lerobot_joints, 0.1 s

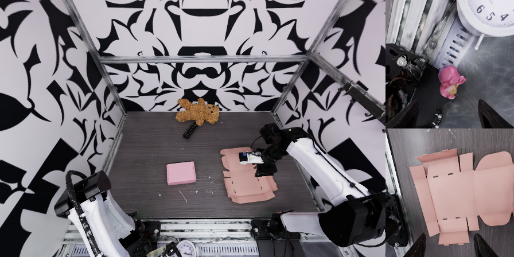R joints 11 81 72 -82 -11 -74, 219 -230 168, -6 19 -98, 99 -9 -8, 60. L joints -146 64 38 -70 -8 -83, -91 219 73, 16 -4 -99, -88 -46 -12, 75. Camera -48 65 802, 62 -1 -78, -1 -100 0
{"right_j1.pos": 10.7, "right_j2.pos": 80.8, "right_j3.pos": 72.3, "right_j4.pos": -82.2, "right_j5.pos": -11.4, "right_j6.pos": -73.8, "right_grip.pos": 63, "left_j1.pos": -146.4, "left_j2.pos": 63.7, "left_j3.pos": 38.3, "left_j4.pos": -70.0, "left_j5.pos": -7.5, "left_j6.pos": -82.8, "left_grip.pos": 79}

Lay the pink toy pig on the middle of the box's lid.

{"right_j1.pos": 10.7, "right_j2.pos": 80.8, "right_j3.pos": 72.3, "right_j4.pos": -82.3, "right_j5.pos": -11.4, "right_j6.pos": -73.9, "right_grip.pos": 64, "left_j1.pos": -146.1, "left_j2.pos": 64.0, "left_j3.pos": 36.7, "left_j4.pos": -67.9, "left_j5.pos": -7.4, "left_j6.pos": -82.5, "left_grip.pos": 78}
